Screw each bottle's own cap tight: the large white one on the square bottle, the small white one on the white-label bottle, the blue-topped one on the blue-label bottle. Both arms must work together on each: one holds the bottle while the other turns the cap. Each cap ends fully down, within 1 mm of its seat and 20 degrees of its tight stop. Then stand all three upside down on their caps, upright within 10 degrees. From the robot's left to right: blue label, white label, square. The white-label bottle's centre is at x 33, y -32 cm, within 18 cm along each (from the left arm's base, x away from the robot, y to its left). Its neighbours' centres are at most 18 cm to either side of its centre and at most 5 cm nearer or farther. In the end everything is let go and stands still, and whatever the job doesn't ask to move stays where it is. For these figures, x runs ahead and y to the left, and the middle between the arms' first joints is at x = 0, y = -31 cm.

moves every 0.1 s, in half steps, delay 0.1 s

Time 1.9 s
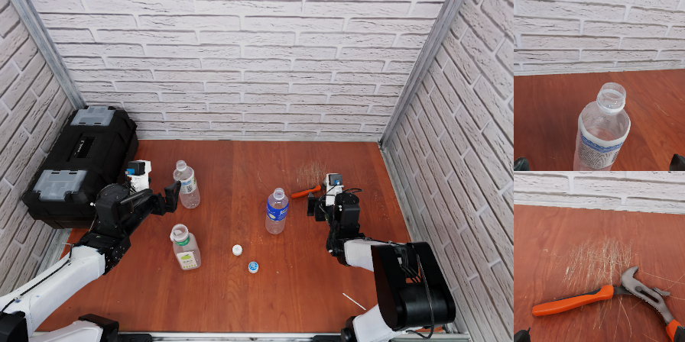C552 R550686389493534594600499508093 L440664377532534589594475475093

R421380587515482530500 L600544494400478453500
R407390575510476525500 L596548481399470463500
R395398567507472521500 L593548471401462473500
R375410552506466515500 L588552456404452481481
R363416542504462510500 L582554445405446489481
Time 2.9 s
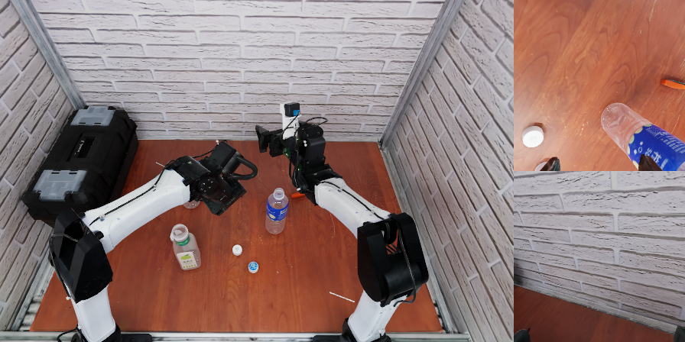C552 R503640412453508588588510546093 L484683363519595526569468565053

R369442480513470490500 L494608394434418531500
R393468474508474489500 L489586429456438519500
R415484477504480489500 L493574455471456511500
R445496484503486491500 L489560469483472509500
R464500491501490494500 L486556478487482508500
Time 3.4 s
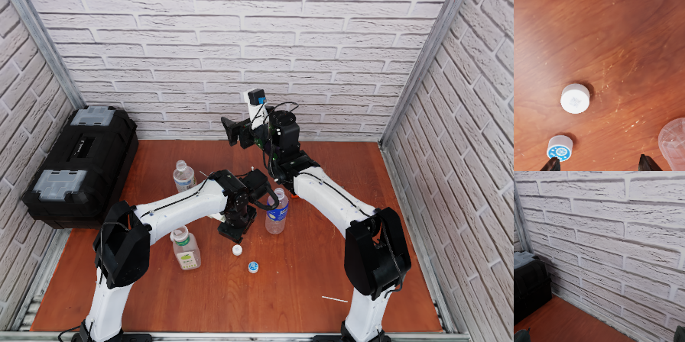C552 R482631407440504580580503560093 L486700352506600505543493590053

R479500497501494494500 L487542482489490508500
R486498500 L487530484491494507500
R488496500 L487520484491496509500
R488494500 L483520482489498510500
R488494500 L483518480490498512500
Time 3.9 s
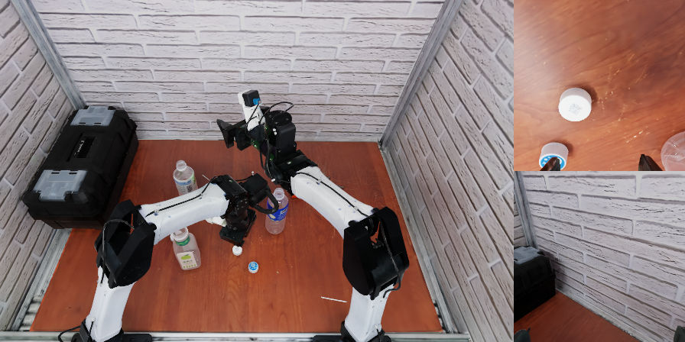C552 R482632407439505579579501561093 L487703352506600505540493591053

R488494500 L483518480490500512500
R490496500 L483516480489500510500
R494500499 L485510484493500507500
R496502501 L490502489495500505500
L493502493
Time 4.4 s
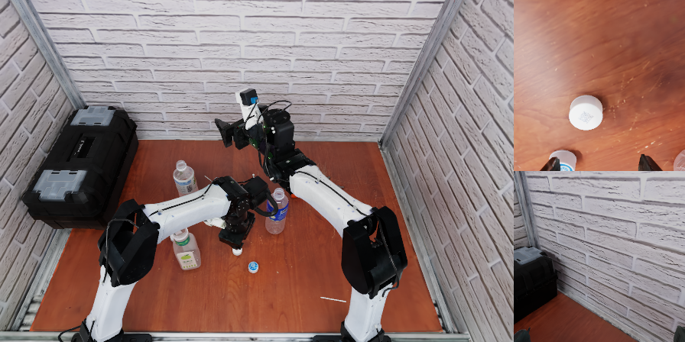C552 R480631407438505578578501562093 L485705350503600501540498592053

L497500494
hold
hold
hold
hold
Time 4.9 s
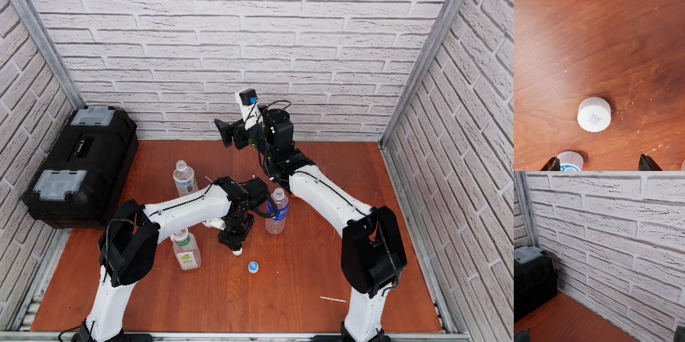C552 R480631407438505578578501562093 L484706349501600500540500592053

hold
L500512500
L498524498
L497546496
L500558498
L505556503
L509550507505500495500
L514532510507500493500
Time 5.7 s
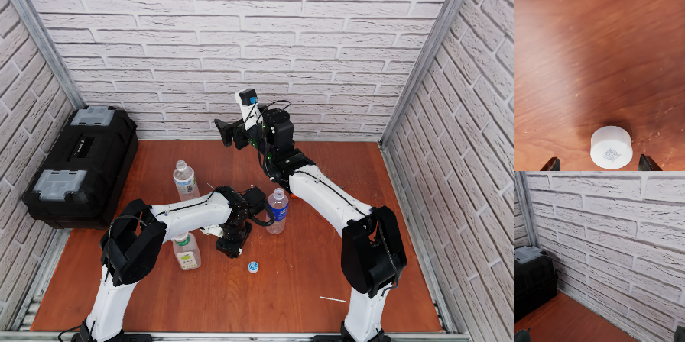C552 R480631407438505578578501562093 L482716347499600498540502592053

L514522510507500493500
L512510510505500495500
L509506509
L507504507
L507502507
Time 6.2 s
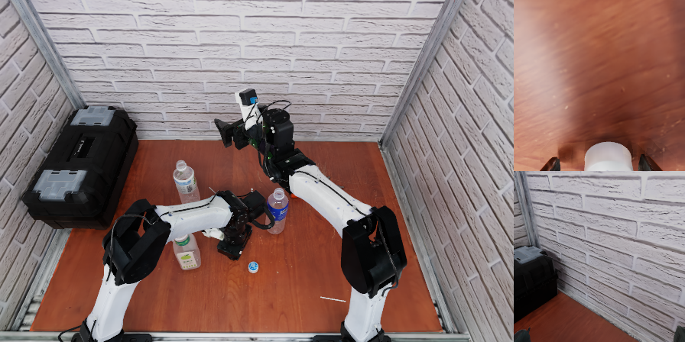C552 R480631407438505578578501562093 L483718347500600499540501592053

L507500507504500497494
L505500507504500497494
L503500504502500498489
L500500502502500500489
L498500500500500500489
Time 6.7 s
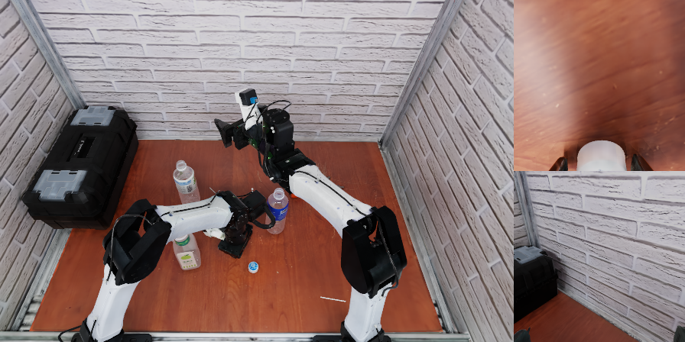C552 R480631407438505578578501562093 L484718348502600500540499592036

L498500500500500500489
L498500498500500500489
L498500498500500500489
L498500498500500500489
L498500498500500500494
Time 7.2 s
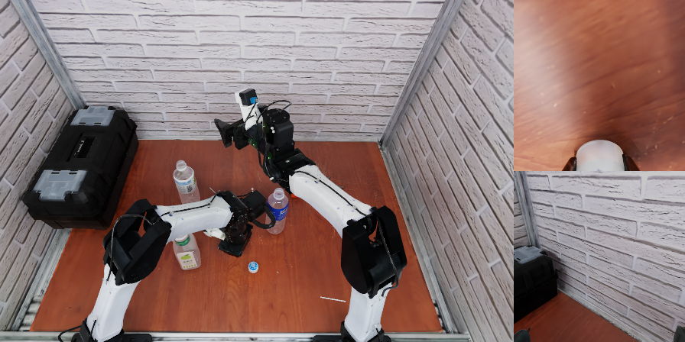C552 R480631407438505578578501562093 L484718348502600500540499592029

L498500498500500500494
L498500498500500500494
L498500498500500500504
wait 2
R500506502 L498488500
R501512504498498500500 L498476500
R504526510496494501500 L496440503
R506542515494490499500 L494406503502502500500
R509560521492488499500 L482358513508508497500
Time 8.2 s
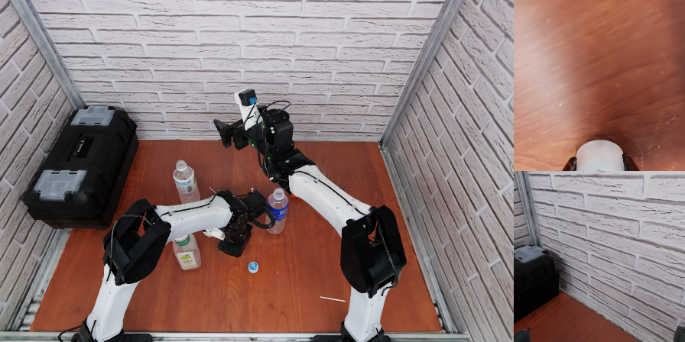C552 R479633407436506576576501564093 L483716348500600499540501592029

R516570524490490498500 L467322519515512494500
R508580515488490500500 L442310519517506491500
R496588501484490500500 L419314523515496492500
R473600480482492501500 L398334524509478491500
R456608466482494501500 L389348526506466489500
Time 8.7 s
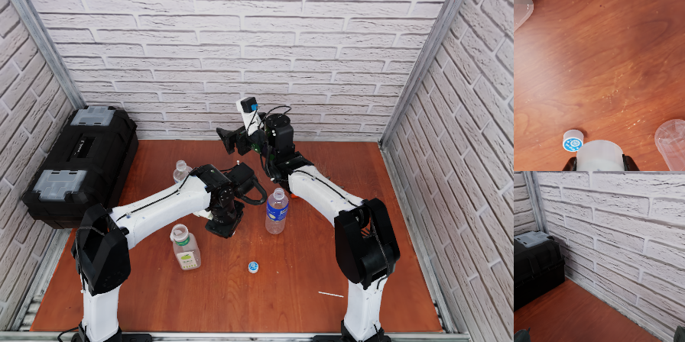C552 R479645410432511572573504568093 L475685353508599508538489592029

R437610445486496500500 L385360528505458483500
R420610429490498500500 L385366528507454479500
R422612425496498501500 L388372532510454476500
R432614428503496504500 L392376533514454475500
R452626437507494505500 L394380535520456475500
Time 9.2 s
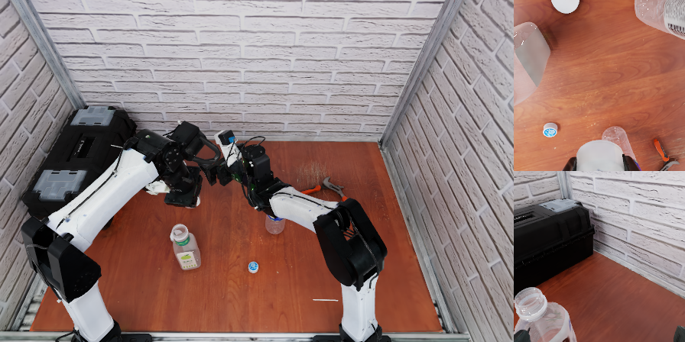C552 R460670393426517564566507575093 L449661363515597519503480598029

R467632442511494508500 L396382534525458476500
R485624454516496510500 L404384531529462477500
R496612460520496511500 L412386530533466479500
R507580469524498512500 L427398526532472483500
R512556474524500512500 L438408520530478485500
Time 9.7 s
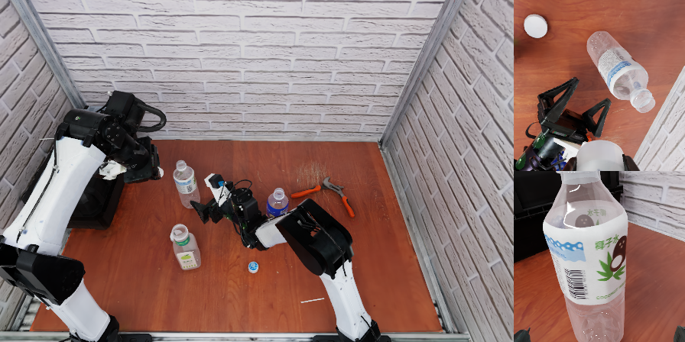C552 R456699383422514561562505578093 L429644371518591537476467591029

R513526478522500511500 L460426514524484488500
R511510482518500509500 L473440508521490491500
R512500488513500506500 L488450502517494493500
R513500492509502503500 L494456499515498494500
R511508492 L496458499515498494500
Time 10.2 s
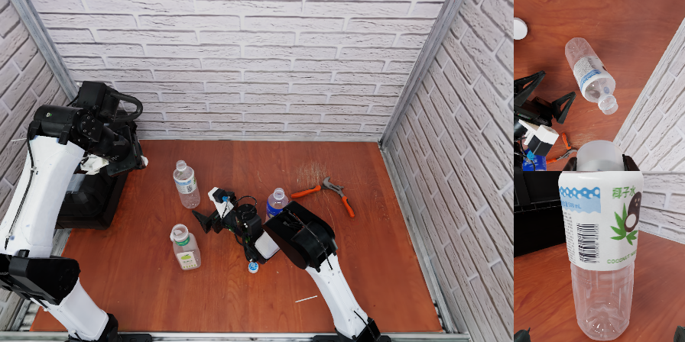C552 R457699381421504561561502579093 L425641372517589541470465589029

R511514492 L496458499515498496500
R511520492 L496458499515498496500
R511522492 L496458499515500496500
R509520493 L496462501514500496500
R508514497 L498474502510500496500
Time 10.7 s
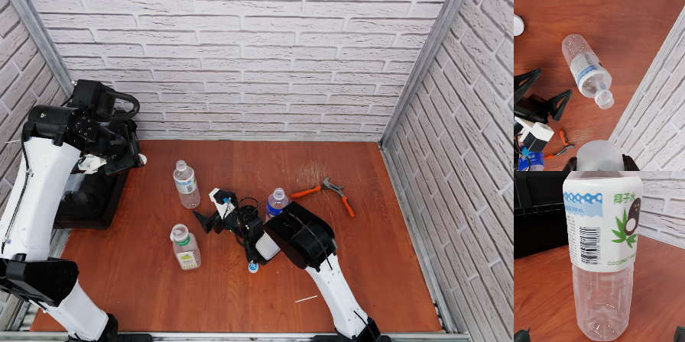C552 R458701380421505562562501579093 L424636371519587546469461586029

R504504499 L501490504
L503504504
L501506504
L501506504
L500506502
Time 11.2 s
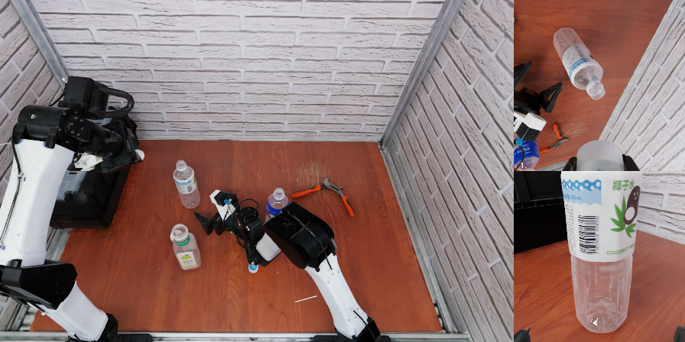C552 R458701380422505562562501578093 L425635372520585548468459586029

L500506502
L500508500
L500508500
L500506502
L500506500
L500504500
L500504502
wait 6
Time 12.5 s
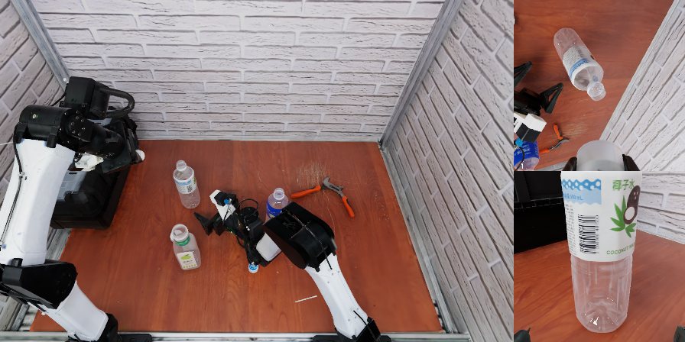C552 R458701380422505562562501578093 L425635372520586547468460586029

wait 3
R489500510
R478502518
R453504538500498500500
R434510555
R429524554495496497500
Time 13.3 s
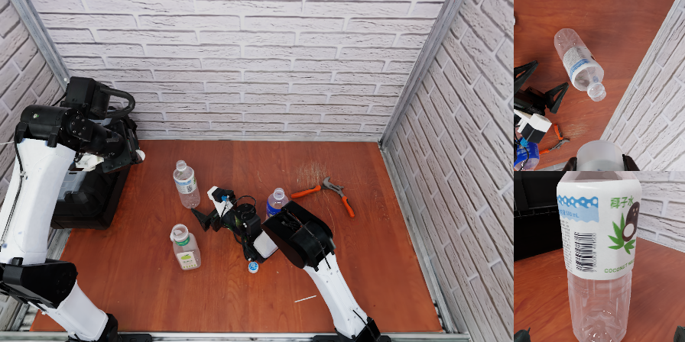C552 R451698387421501562562500579093 L425635372520586547468460586029

R432534545493496495500
R444538533491496493500
R451536526491496493500
R466532517493496493500
R474526512493498495500
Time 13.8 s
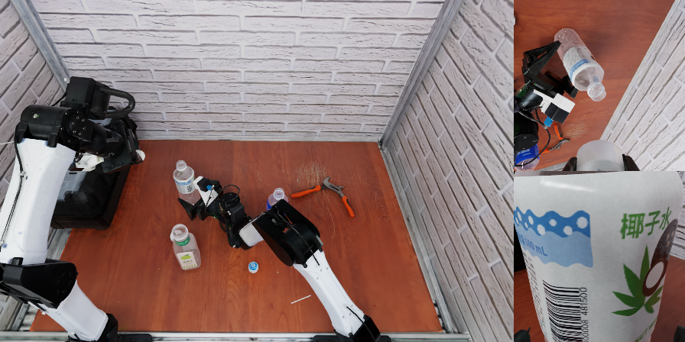C552 R443701394421502561561500579093 L425636372520586547468460586029

R483524507495498495494
R488522502495498497494
R490520500495498497489
R490516500498498498489
R490516500498498498489
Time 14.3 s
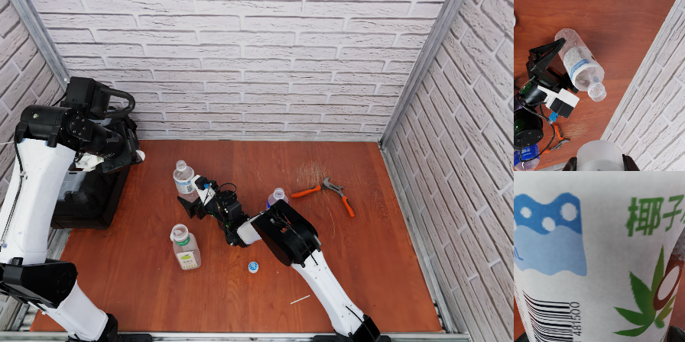C552 R442702394421503561561500579077 L425636372520586547468460586029

R490516500498498498489
R492514499498498498489
R494508499498498498489
R498500500500500500489
R500496500500500500489
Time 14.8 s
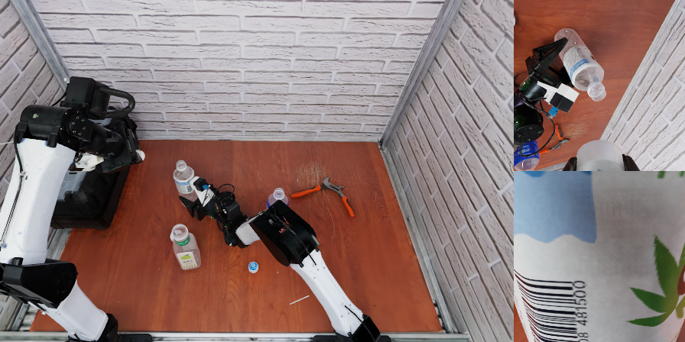C552 R441704394420505560560501580061 L425635372520586547468460586029

R500496500500500500489
R500498500500500500494
R500498500500500500494
R500498500500500500494
R500498500500500500504
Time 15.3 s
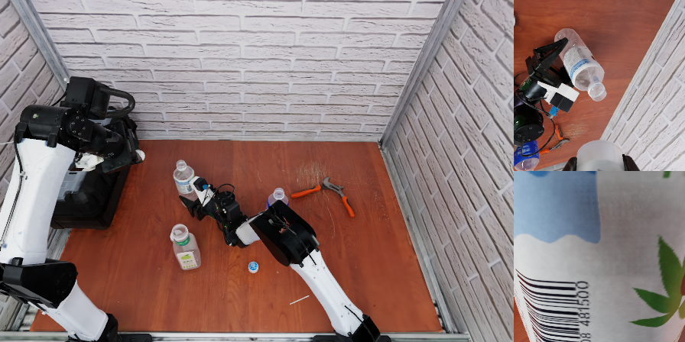C552 R441704394420505560560501580060 L425635372520586547468460586029

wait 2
R500484500
R500472500
R494446499509500493500
R488420498518502487500
R476384502546506483500
R466352505572510485500 L502500500
R469350509579512486500
R479358509575514486500 L502500502
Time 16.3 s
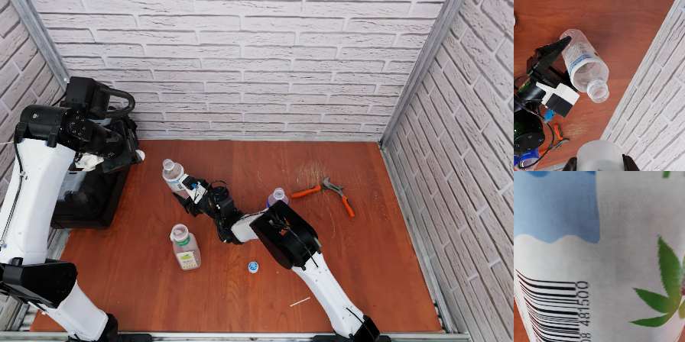C552 R435692393421501561559476577060 L425635372520586547468460586029

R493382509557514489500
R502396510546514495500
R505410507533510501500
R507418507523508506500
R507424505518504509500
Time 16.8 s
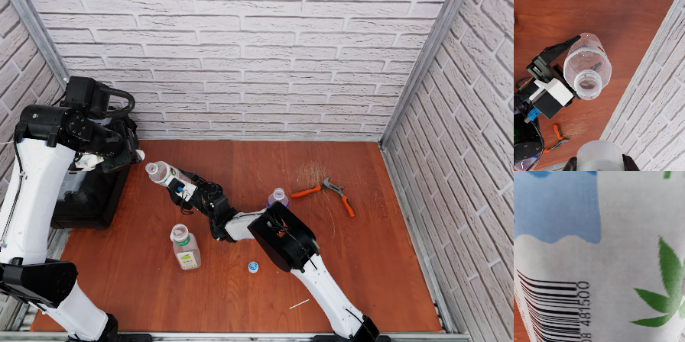C552 R433686394423495564558455567060 L425635372520586547468460586029

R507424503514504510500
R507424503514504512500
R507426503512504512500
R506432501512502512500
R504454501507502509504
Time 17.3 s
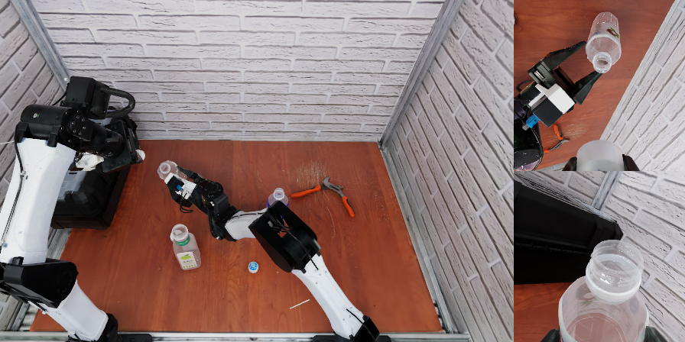C552 R433677395424488564561454564054 L425635372520586547468460586029

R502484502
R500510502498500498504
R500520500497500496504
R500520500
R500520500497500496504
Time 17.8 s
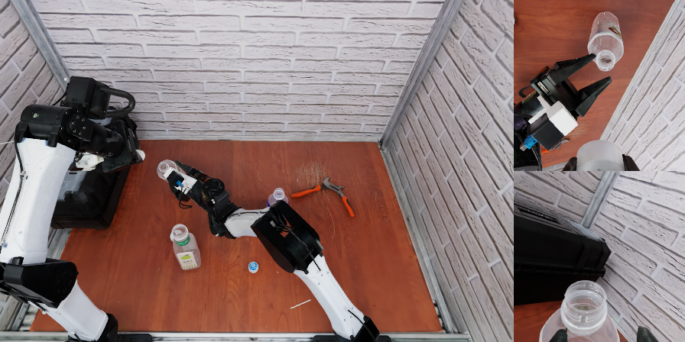C552 R433674395425485564563454563043 L425635372520586547468460586029

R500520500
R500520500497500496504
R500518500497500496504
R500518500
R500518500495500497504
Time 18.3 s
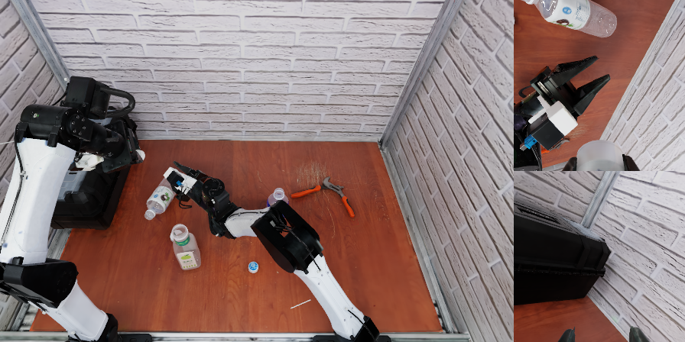C552 R433674395425485564563453563035 L425635372520586547468460586029

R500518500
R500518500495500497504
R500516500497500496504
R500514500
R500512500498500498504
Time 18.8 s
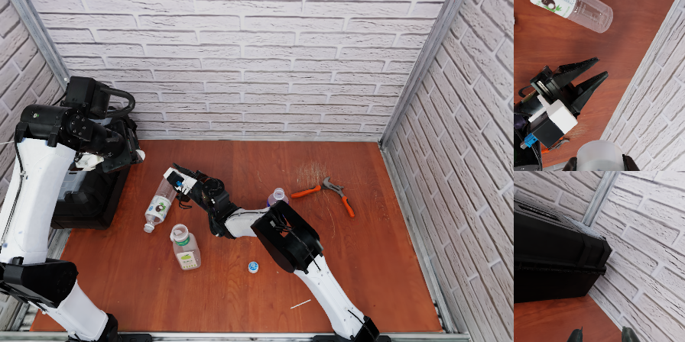C552 R433675395425486564562453563025 L425635372520586547468460586029

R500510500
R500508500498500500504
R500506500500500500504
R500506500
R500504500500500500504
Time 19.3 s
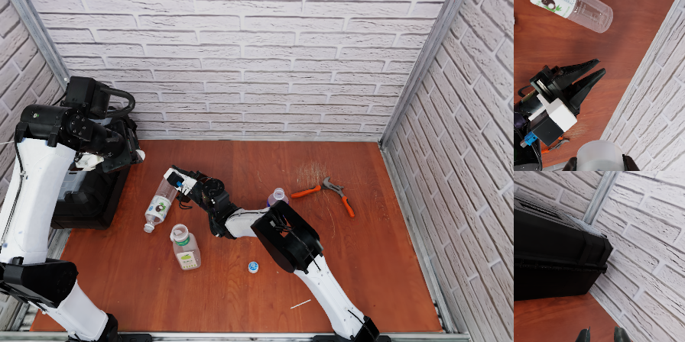C552 R433676395425487564562453563016 L425635372520586547468460586029

hold
R500500500500500500504
R500498500500500500504
hold
R500498500500500500504
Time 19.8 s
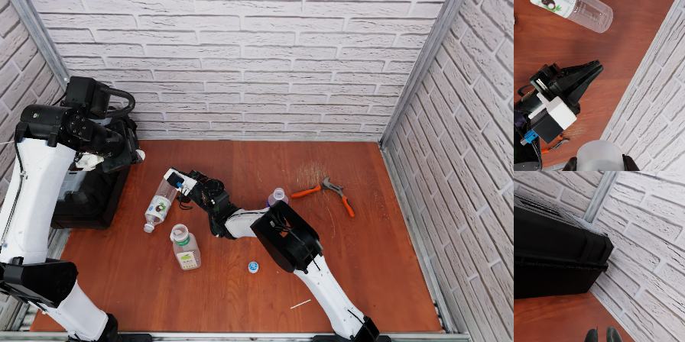C552 R433677395425487564562453563006 L425635372520586547468460586029

hold
R500498500500500500504
R500498500500500500504
hold
hold
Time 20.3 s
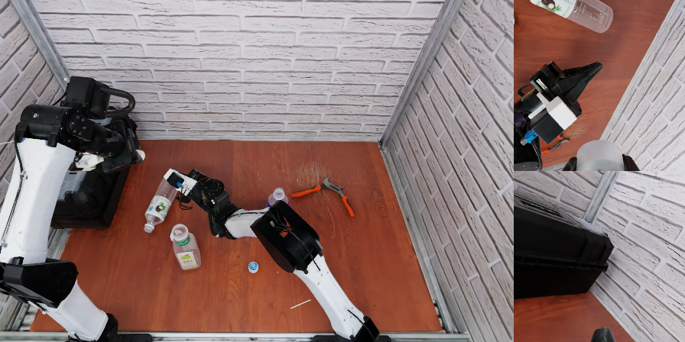C552 R433677395425488564562453563008 L425635372520586547468460586029

R503496506494498499540 L504508499498502500500
R505492509489498496540 L508514499494504501500
R521482519472496490535 L518534497486506502500
R534462525459496486513 L530552497480510501500
R567432526441498485507 L543574493472514500500
R593408524429502487500 L549592488464516500500
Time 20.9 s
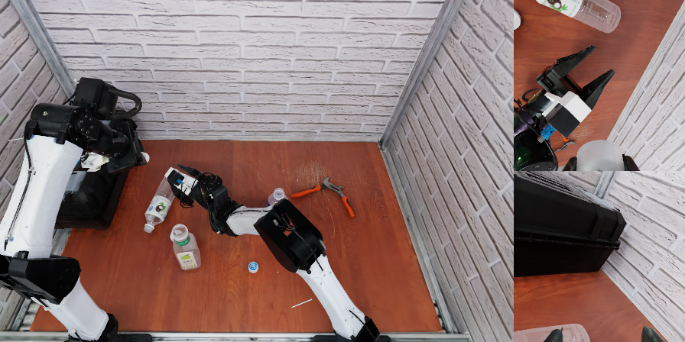C552 R439678398425511565557462573052 L429642373521590539473467590029

R614406506417508487500 L556608485457520497500
R626420490411514486500 L562614484455520495500
R635438469412520483500 L564616482457520495500
R644450451416524479500 L568612481459520494500
R648454434432520468500 L572616483462522500500
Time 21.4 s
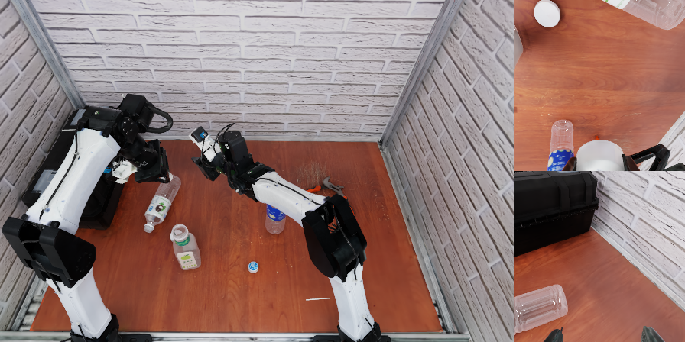C552 R463662400437547561566491575052 L441664372525596511483493598029

R650446424449514459500 L575618486466524505500
R648436412466504449500 L580626483472528513500
R650428408479498443500 L580628483479530520500
R638426410491490443500 L578626482490534526500
R628430413495484444500 L574622482499536531500
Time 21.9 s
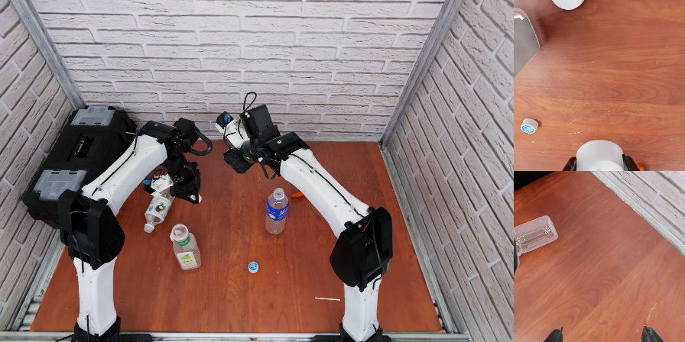C552 R485652390455571554566486574052 L458686371519598493500507600029

R609436422499482454500 L564610482507534531500
R594440431500484460500 L557600487515532528500
R578448439501486469500 L540588494515524520500
R565450447503488477500 L529580502514518514500
R550454458504492485500 L513576506512510510500
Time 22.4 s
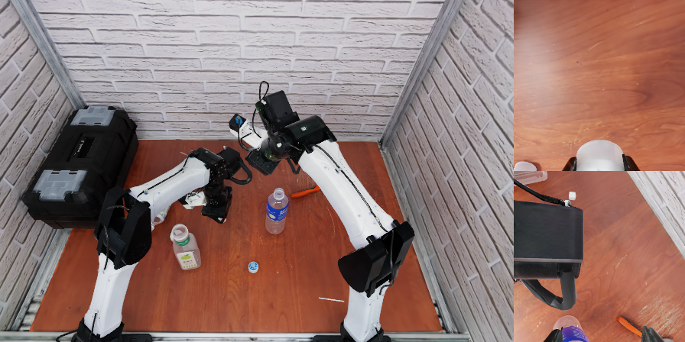C552 R500644380469582549554472580052 L473705367505600498519501598029

R541454465505494491500 L505578505509508509500
R532456473505496495500 L496572503505504507500
R529456475506496497500 L496566499503504506500
R525458480506498499500 L495550497501504506500
R522458482506498501500 L493538493499504506500
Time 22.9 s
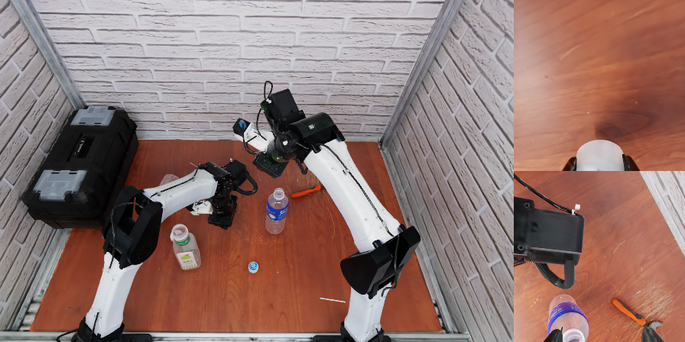C552 R503643377472584547550471581052 L474714368504600501520498598029

R518460485507498503500 L493526491499504506500
R516462485507500503500 L490522487497504507500
R516462487507500503500 L487520484495504509500
R516462487507500505500 L487518484495504509500
R512464488507500505500 L485518484495504509500
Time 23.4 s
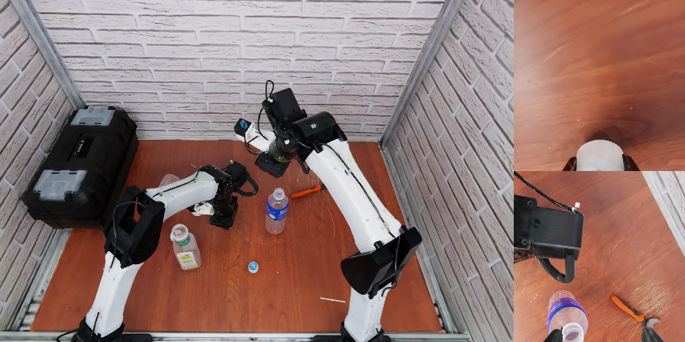C552 R505641376472583548550470581052 L475715369505600503520496598029

R509476491 L485518484495504509500
R501490496 L488516486495504507500
R496506501 L490512489497502505500
R496510503 L493506493
R496510503 L497502496
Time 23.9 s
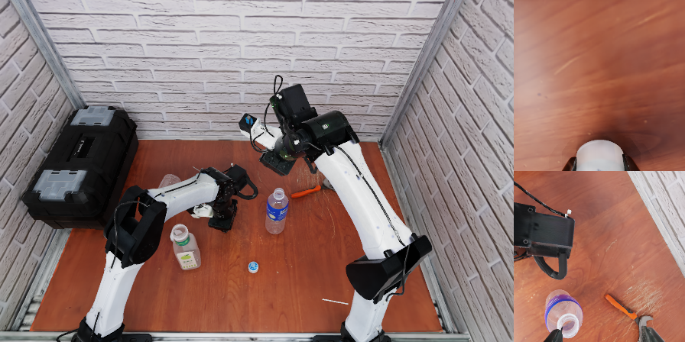C552 R506637375471581551551468580052 L473718368502600501522499598029

R496510503
R496510503
R496510503
R496510503
R496508503
R496508503
R498508502
R498506502
hold
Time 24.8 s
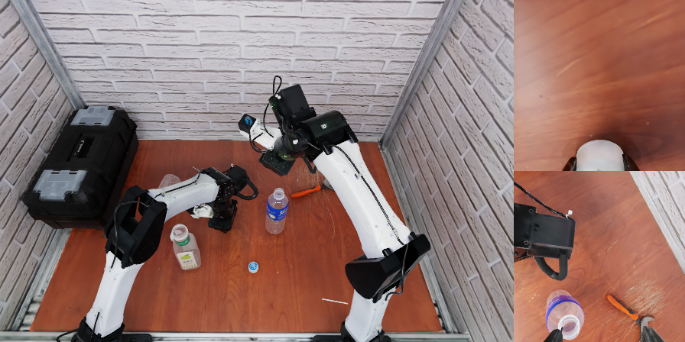C552 R506638375471582550551469580052 L473718368502600501522499598029

hold
hold
L498500498500500500524
L498500498500500500524
L500496500500500500515
L505492507
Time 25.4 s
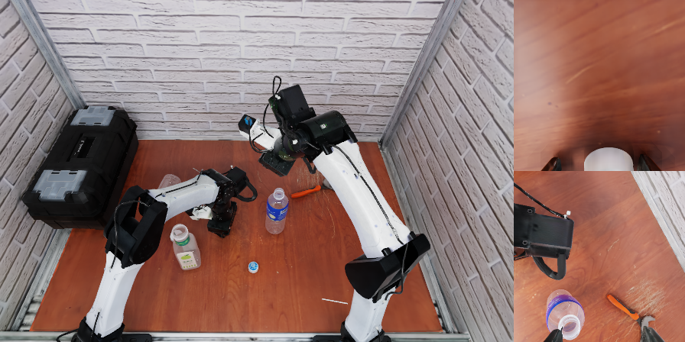C552 R506638375471582550551469580052 L472719367501600500522500598052

L505492507
L505492507
R498504500498498498500 L505480507
R496510499 L505468505
R487526496490496498500 L497444507
R482536491485494496500 L489420506500504500500
R469560485477490494500 L449418522496520499500
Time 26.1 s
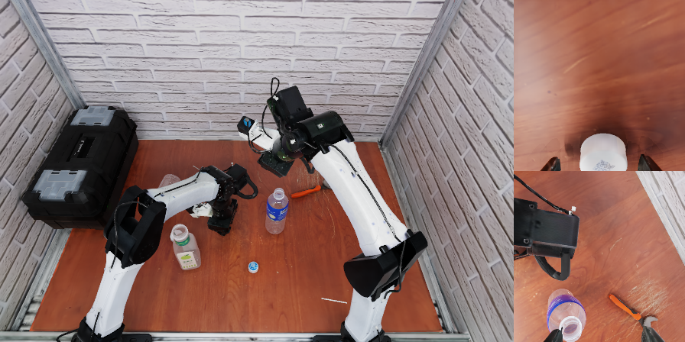C552 R505641376472584547550471582052 L473714367501600499522500597052

R462578476468488489500 L411422536491536497500
R448594466467480483500 L378430547493556493515
R442604463466472479500 L369434553496572488515
R438606463472466478500 L384432547504592485520
R434610464476462477500 L402428546510606486513
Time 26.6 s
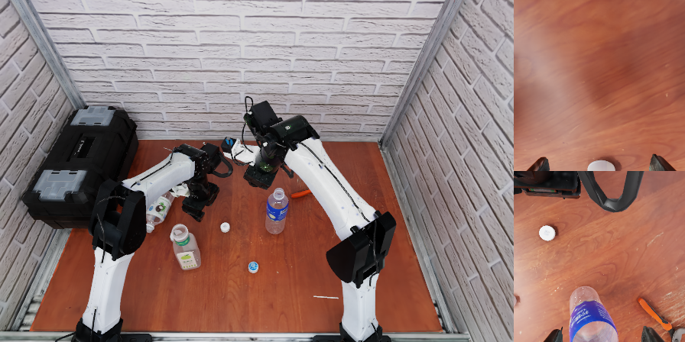C552 R493664373478594524534484593052 L449705378502600495554504584076

R432612466480460477500 L412428544517618489517
R428616469484460476500 L414428546521624493511
R429618475488464478500 L410438546522628497506
R430618479492470477500 L408444549522630501500
R441604487495476481500 L416458546523620505500
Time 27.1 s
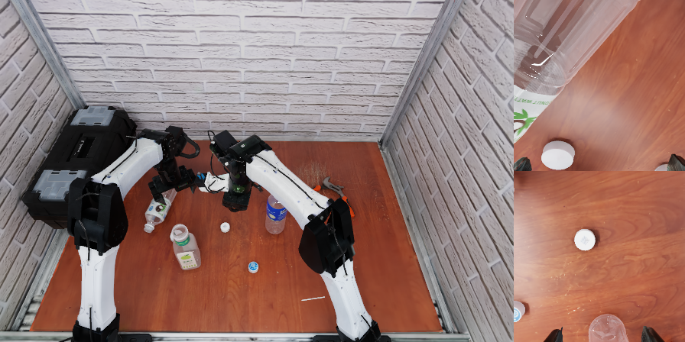C552 R479687368486599510512492599052 L434698386504600499594497535090

R448590494498482484500 L426468542521612507500
R466568501498488488500 L447474535517590507500
R479552505498492490500 L463474534517570505500
R490534504499496492500 L476476530516546501500
R498524498499496492500 L484482525514530500500
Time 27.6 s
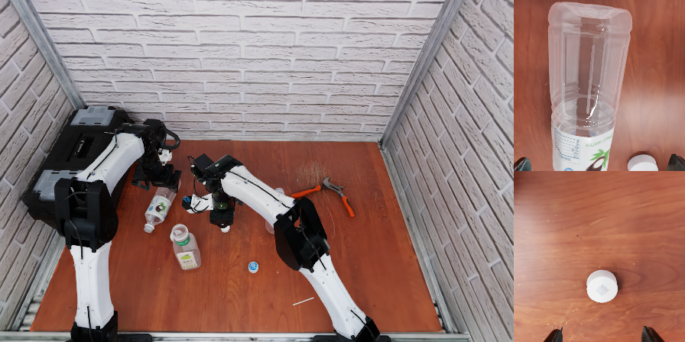C552 R472705367493600504505496600052 L424696389501600503599499483090

R499508496501496494500 L487484522512516500500
R499498496501496494500 L491484522512508498500
R501496494501496496500 L493484519512504498500
R501496494 L493484519512502498500
R503496491499496494500 L493484519512500498500
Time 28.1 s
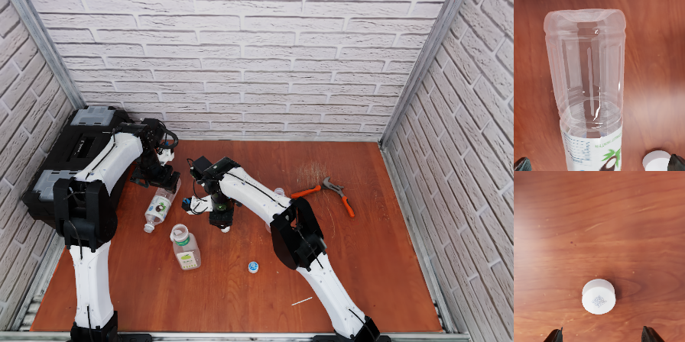C552 R472706368494600505504496600052 L423696390501600504597500476090

R504498489499498494500 L495484517510498496500
R505496491499498494500 L498484512508498497500
R505498491 L501484508506500497500
R505498495 L503486506
L503488504
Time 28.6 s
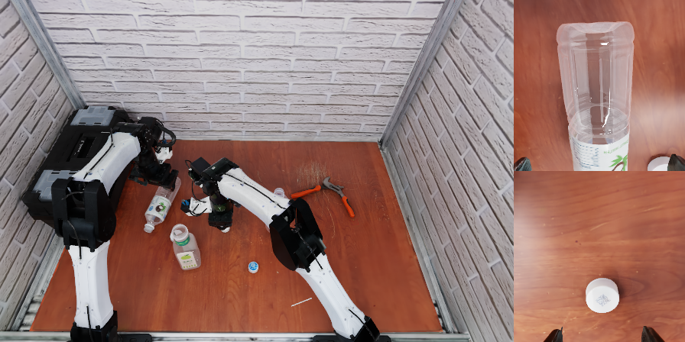C552 R472706367496600504503496600052 L422695392501600507597501476090

L502492502
L502496500
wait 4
R501512504 L500512502496498501500
R501524506498500500500 L501522504494496501500
R503546508498500498500 L501546508488494502500
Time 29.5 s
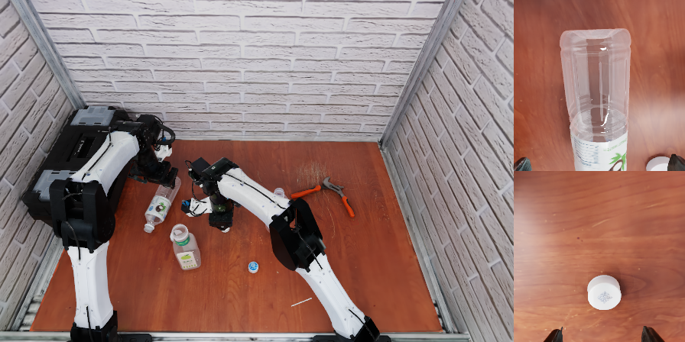C552 R472706367497600504503496600052 L422692393502599510597501476090

R503564508495500497500 L500574510483492505500
R505566503 L499598508477494506500
R503560504 L501610504473494506500
R503542504 L500598500475496506500
R499526506500500502500 L500584498479496505500
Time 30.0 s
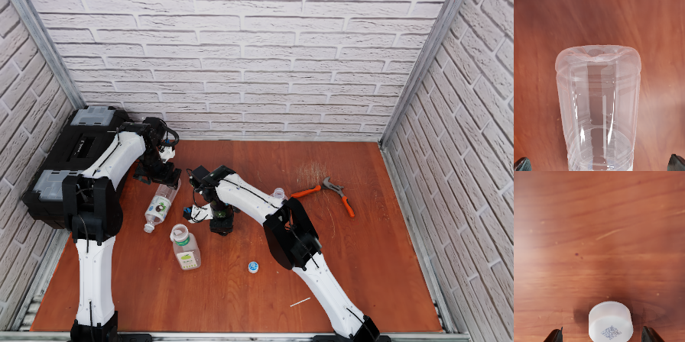C552 R473716366499600502502498600052 L423703397501600503597500478090

R501516506 L501570492483496505500
R503514504 L500564490485496504500
R503512504 L500558490485498504500
R504510501 L500556490487498506500
R504510501498502500494 L498550490487498506494
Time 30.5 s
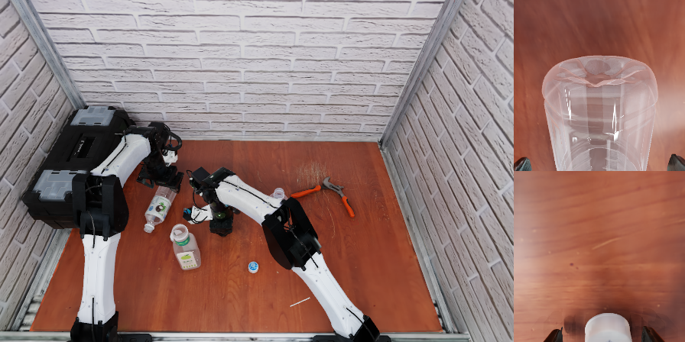C552 R472717367499600502502498600052 L423708398501600500598499478090

R504510501498502500494 L498544488488498504494
R504508501498502500489 L498542488488498504489
R504508501498502500489 L500542486488498504489
R504506499498500500489 L500542488488498504489
R502504500498500500489 L500542488488498504489
